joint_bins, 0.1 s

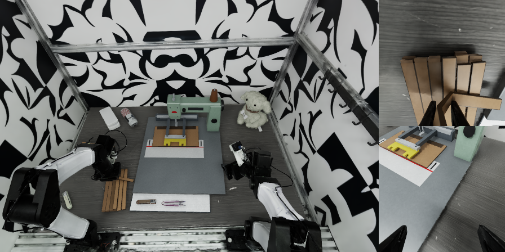R joints -8 61 22 -2 -29 -22, 295 -261 105, 71 39 -59, 48 -88 0, 89. L joints -6 89 51 -47 0 -11, 255 274 44, 4 -2 -100, 8 -100 2, 17. Camera -132 -77 875, 64 0 -77, -2 -100 -2

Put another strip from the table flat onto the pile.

128 128 128 128 128 128 255 129 128 129 130 129 128 72
